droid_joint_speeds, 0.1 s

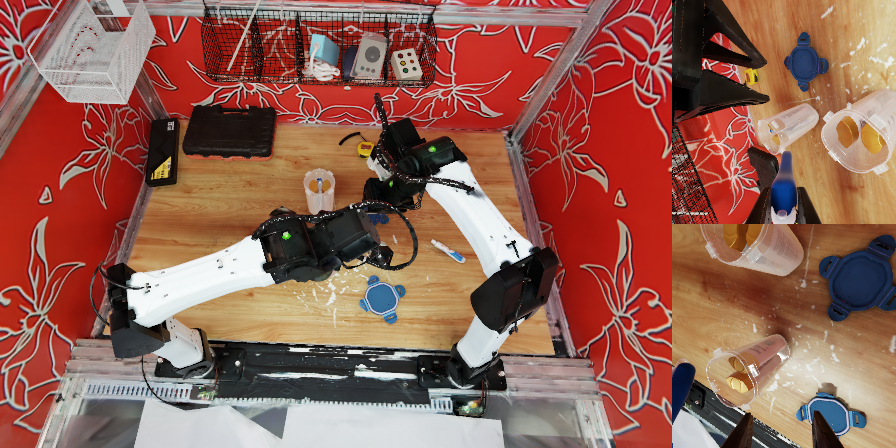R joints 29 101 102 -75 -19 17, 311 -79 211, 8 42 -90, 24 -89 -39, 39. L joints -69 91 93 -61 -36 49, 232 -6 263, 70 -16 -70, -66 22 -72, 15. Camera -112 -10 908, 48 1 -88, 4 -100 1

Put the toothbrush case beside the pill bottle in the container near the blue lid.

[-0.20, -0.17, -0.32, 0.13, -0.03, -0.37, 0.60, 0.06, 0.05, 0.15, -0.12, 0.14, -0.16, 1.00]
